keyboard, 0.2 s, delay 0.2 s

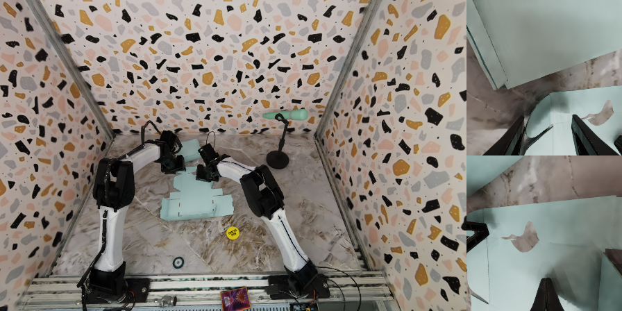R -137 843 593, -44 85 29, 90 43 11, 0. L -251 839 632, 19 95 25, 97 -22 11, 47. Camera 858, 1 75 66, 100 -1 0

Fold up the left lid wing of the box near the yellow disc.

L> d4 r3 x9
